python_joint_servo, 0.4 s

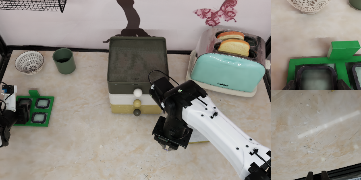R joints 32 108 95 -83 -8 57, 267 -108 138, -16 7 -99, -42 -91 0, 13. L joints 22 118 51 31 21 14, 470 423 21, 83 -6 -55, -7 -100 1, 49. Camera 5 0 867, 54 -1 -84, 1 -100 2
right.servo_j([0.561, 1.883, 1.664, -1.449, -0.138, 0.988])
right.gripper.move(0.013)
left.servo_j([0.381, 2.053, 0.886, 0.540, 0.373, 0.236])
left.gripper.move(0.049)

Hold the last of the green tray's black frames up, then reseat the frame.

right.gripper.move(0.000)
left.servo_j([0.365, 1.847, 0.827, 0.408, 0.374, 0.225])
left.gripper.move(0.034)
